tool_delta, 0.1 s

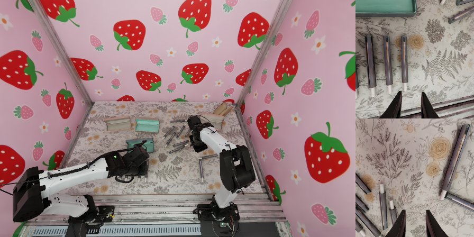R 140 812 475, 10 97 24, 40 18 -90, 28. L -155 791 326, 24 91 34, 97 -24 -3, 27. Camera 893, 2 76 65, 100 -3 0

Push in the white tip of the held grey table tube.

R520519494503493510499 L500500500500500500501
